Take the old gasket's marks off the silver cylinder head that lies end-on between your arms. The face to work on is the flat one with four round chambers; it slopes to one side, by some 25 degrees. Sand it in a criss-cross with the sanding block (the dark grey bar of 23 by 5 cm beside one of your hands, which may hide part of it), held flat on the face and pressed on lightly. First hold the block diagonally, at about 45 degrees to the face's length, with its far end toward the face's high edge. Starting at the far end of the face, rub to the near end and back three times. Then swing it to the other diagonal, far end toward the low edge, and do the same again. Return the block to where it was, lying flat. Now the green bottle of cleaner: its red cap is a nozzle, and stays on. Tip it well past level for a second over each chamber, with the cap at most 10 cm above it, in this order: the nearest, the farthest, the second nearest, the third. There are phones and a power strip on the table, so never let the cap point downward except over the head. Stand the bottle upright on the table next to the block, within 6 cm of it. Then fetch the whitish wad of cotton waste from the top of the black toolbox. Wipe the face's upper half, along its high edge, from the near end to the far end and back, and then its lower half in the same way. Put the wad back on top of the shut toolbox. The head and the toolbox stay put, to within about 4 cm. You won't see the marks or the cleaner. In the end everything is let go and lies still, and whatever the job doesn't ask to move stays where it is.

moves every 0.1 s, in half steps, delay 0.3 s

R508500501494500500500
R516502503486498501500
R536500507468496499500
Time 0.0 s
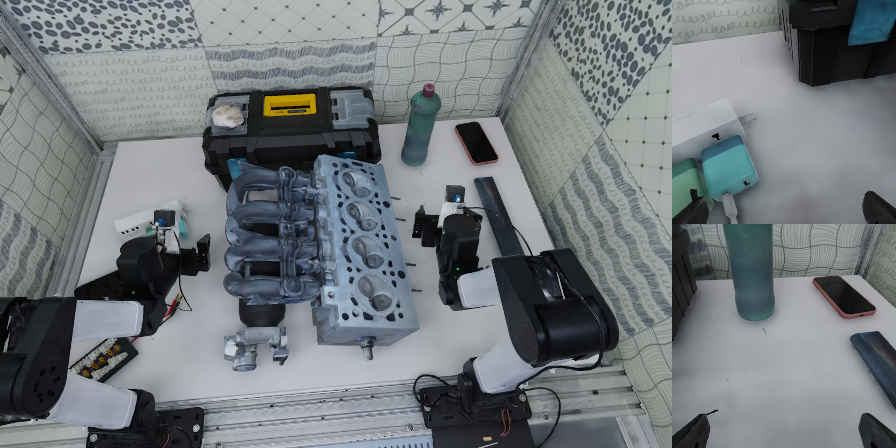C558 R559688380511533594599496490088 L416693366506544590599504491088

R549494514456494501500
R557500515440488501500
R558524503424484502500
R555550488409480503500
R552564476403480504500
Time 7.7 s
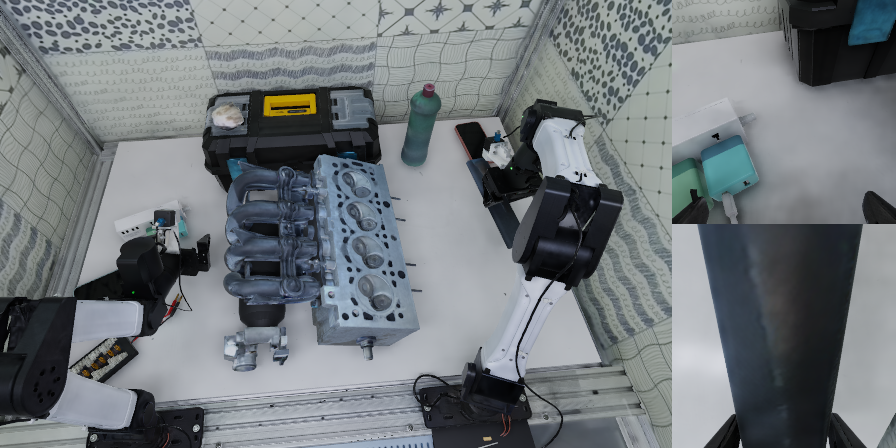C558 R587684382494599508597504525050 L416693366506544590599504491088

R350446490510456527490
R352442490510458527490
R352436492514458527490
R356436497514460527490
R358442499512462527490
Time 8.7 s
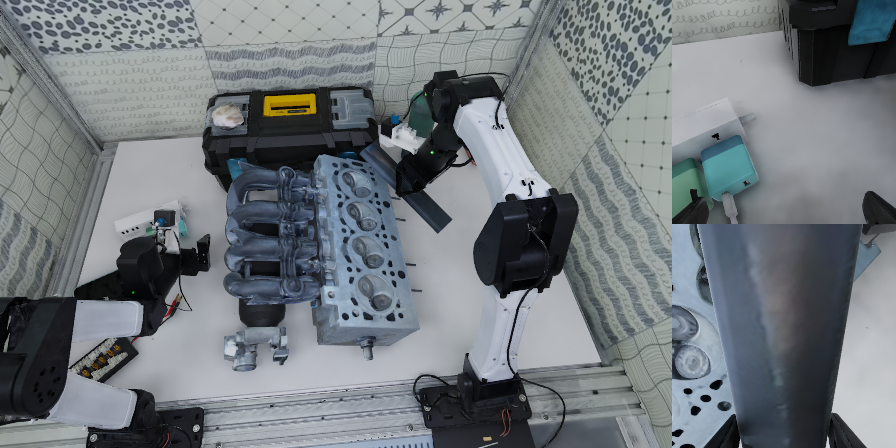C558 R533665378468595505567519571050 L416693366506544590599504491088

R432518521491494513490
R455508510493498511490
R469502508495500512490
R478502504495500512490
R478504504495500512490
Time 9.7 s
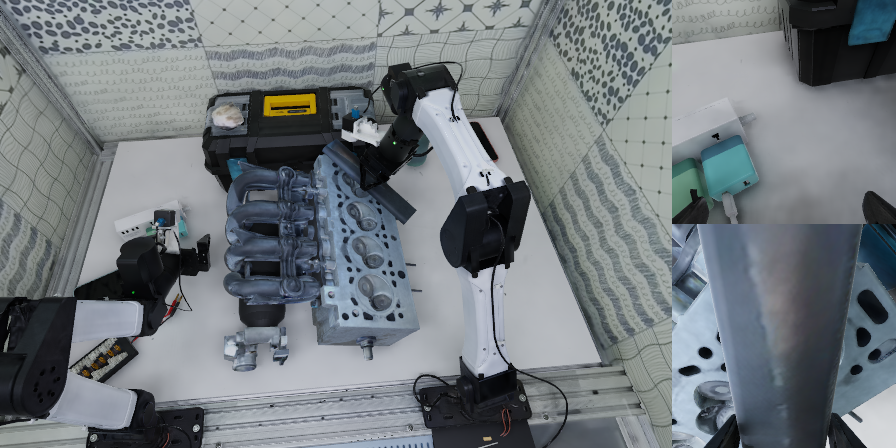C558 R517666382462593498559526576050 L416693366506544590599504491088

R494496504
R496498502
hold
hold
hold
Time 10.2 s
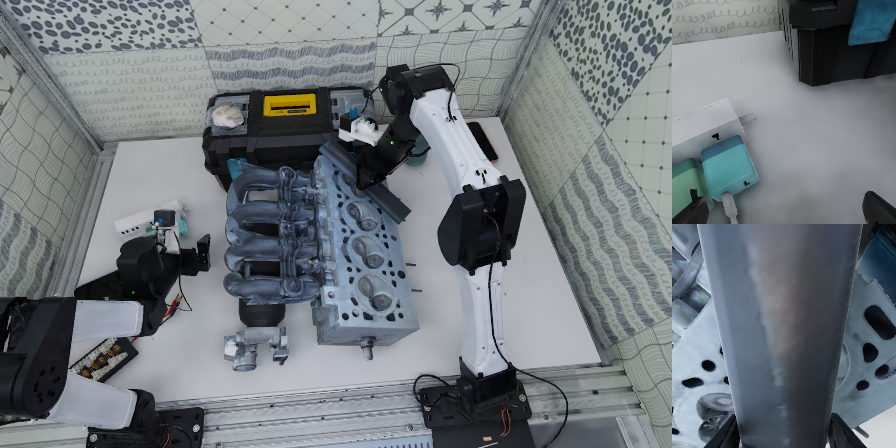C558 R515667383459591496558529576050 L416693366506544590599504491088

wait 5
R500510500
R496520500
R494528500496500498490
R492530499
R492522501500498496490
R494526502
R496522502
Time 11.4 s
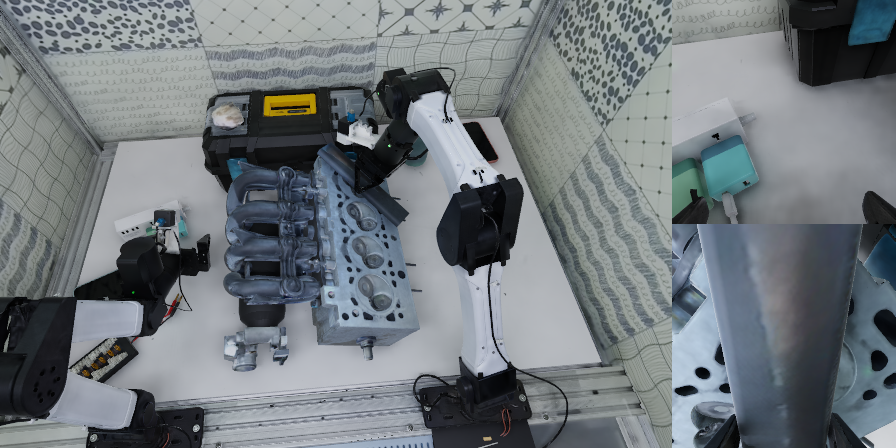C558 R514670383460591495558530576050 L416693366506544590599504491088

R498524502498500496490
R504518472
R509518439
R513514409496500494490
R506508426496500494490
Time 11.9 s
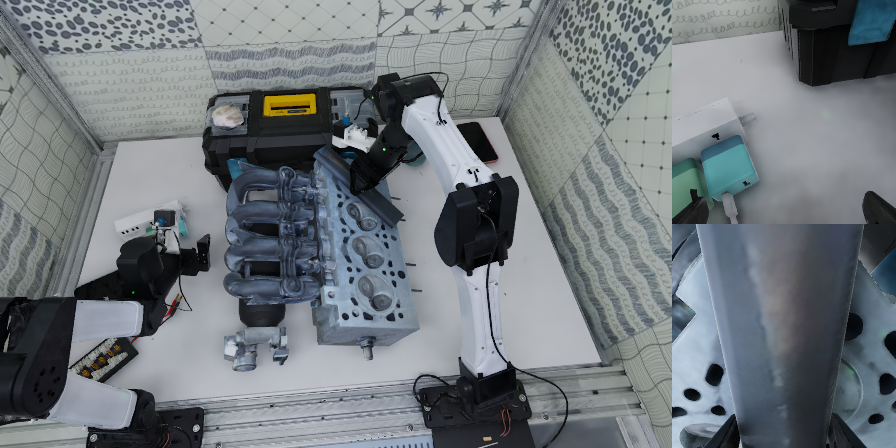C558 R512672383459591496557529577050 L416693366506544590599504491088

R502504430
R504502426
R509504408
R506504426
R506504428
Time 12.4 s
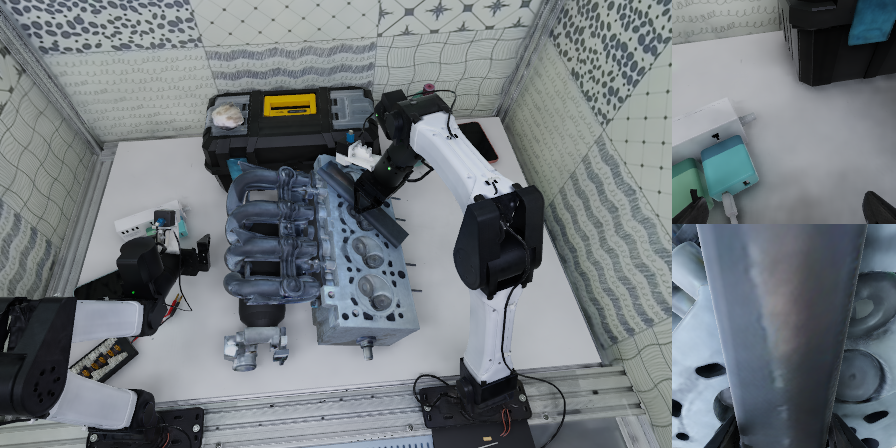C558 R514673371460591496558529576050 L416693366506544590599504491088

R508506424
R513504407
R510502427
R510504429
R514506427
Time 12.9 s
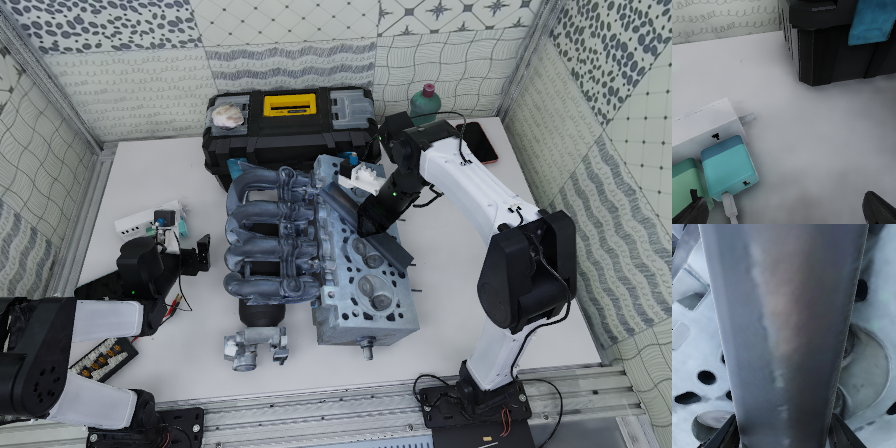C558 R515673356460591496558529576050 L416693366506544590599504491088

R517504409
R514500427
R513500431
R516502429
R519504413
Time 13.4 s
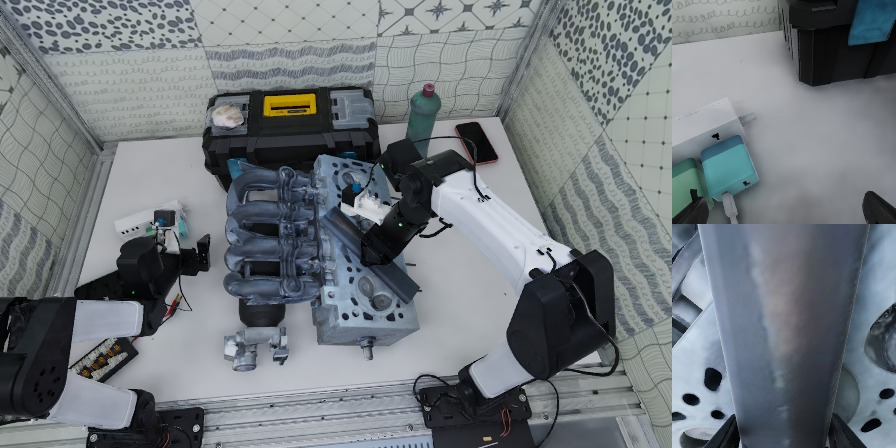C558 R516672340460591494557530577050 L416693366506544590599504491088

R517500431
R511502493
R506504555500506496490
R499506590502504496490
R500506574
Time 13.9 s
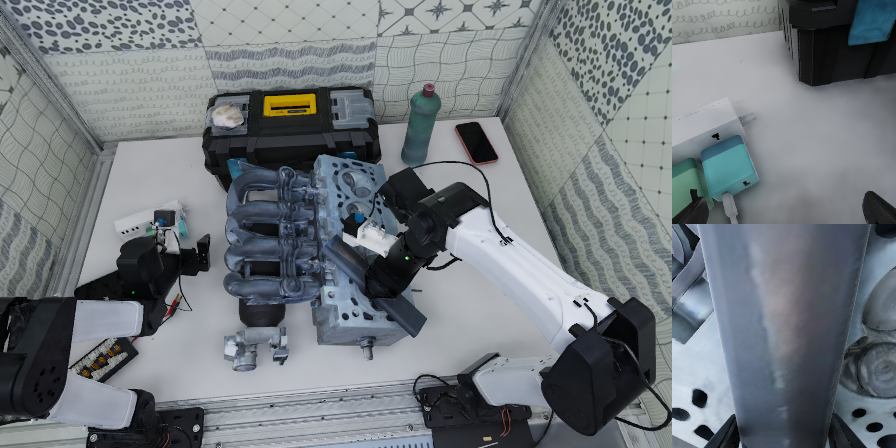C558 R517672326460591493555530577050 L416693366506544590599504491088

R499502568506498498490
R496498570506496498490
R495496590506496498490
R498498572506496500490
R501502568506496500490
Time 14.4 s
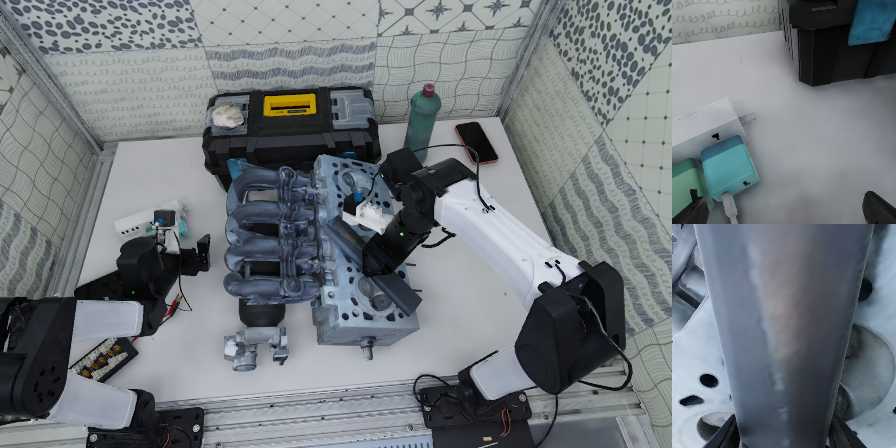C558 R516672338461592493559531575050 L416693366506544590599504491088

R498502570504496500490
R493500588
R497502568
R499504566
R499502568
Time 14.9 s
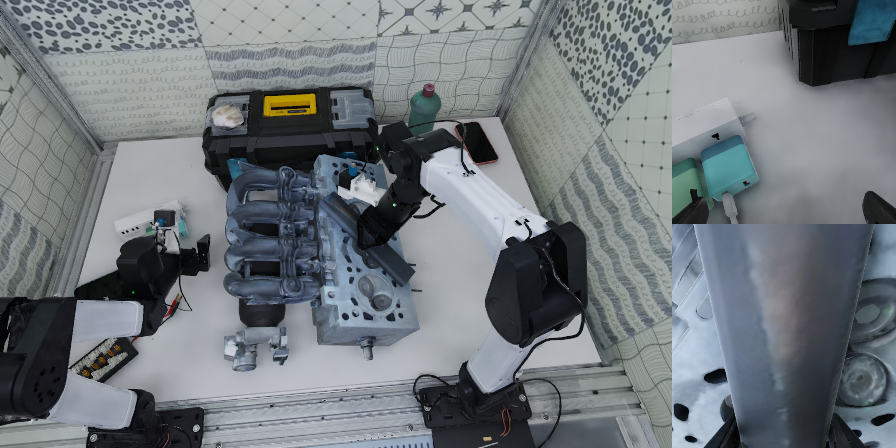C558 R514672353461592493559530575050 L416693366506544590599504491088

R495500586
R499504564
R501506560
R501504564
R496504582
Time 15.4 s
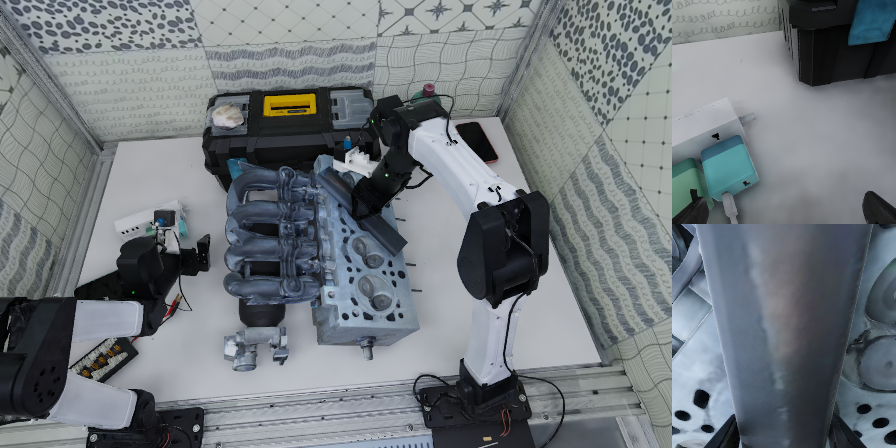C558 R512672369461592494558530575050 L416693366506544590599504491088

R501506558
R510510495
R517510439
R515504409
R508498426498496496490
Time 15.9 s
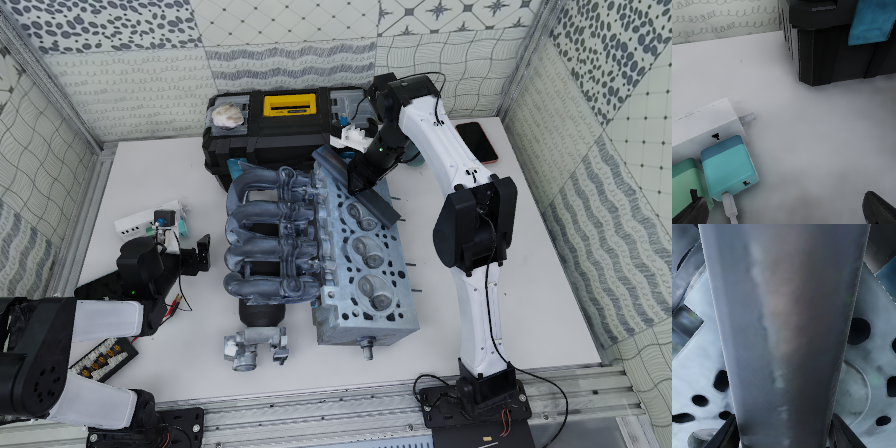C558 R511672383460591496559529576050 L416693366506544590599504491088

R504492430
R504494426
R511494407
R508490428
R507488432
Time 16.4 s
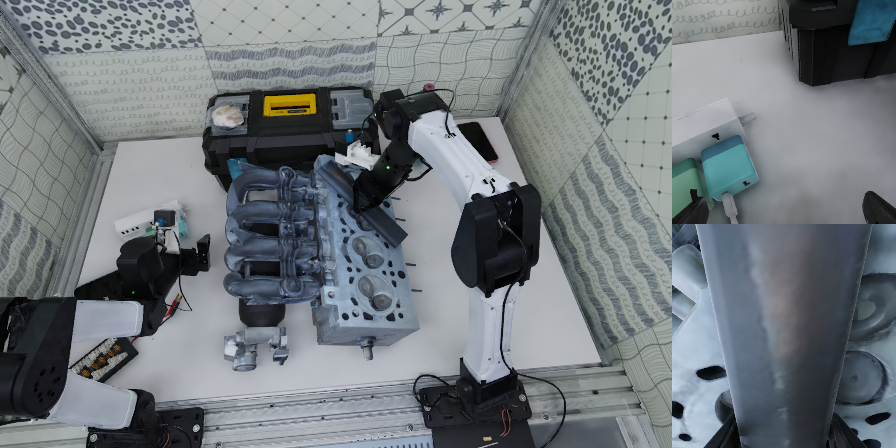C558 R513673371460591494558530576050 L416693366506544590599504491088

R511492431
R517494413
R512492429
R511492435
R513496433506502498490
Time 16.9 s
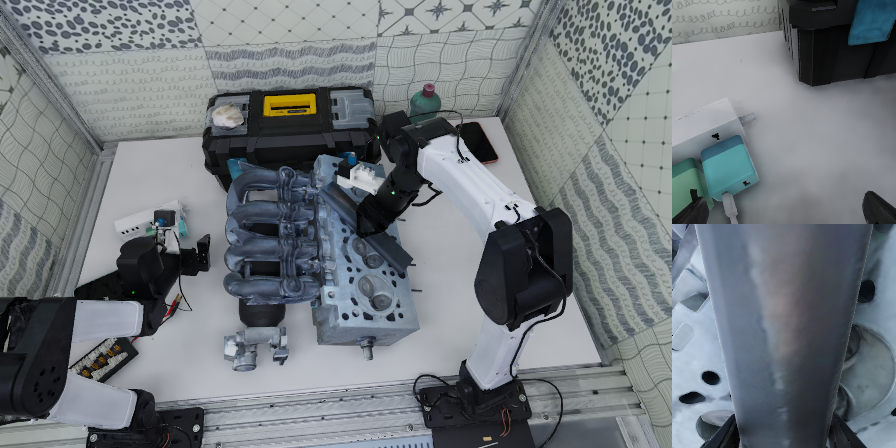C558 R514673355460592493557531576050 L416693366506544590599504491088

R518498419506502498490
R513496433
R511494437
R513496437504504498490
R518498419506504498490
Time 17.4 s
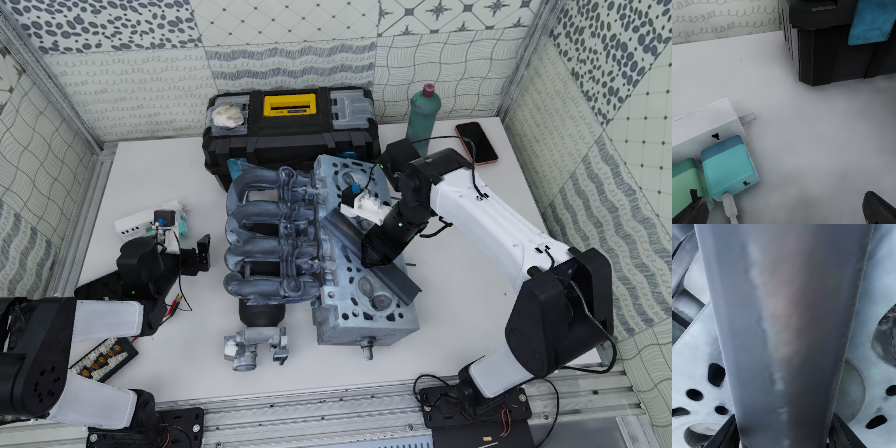C558 R516672339461592492556531577050 L416693366506544590599504491088

R517498439504504496490
R510500499504504496490
R503504558504506496490
R499508592506504496490
R500502578508502497490
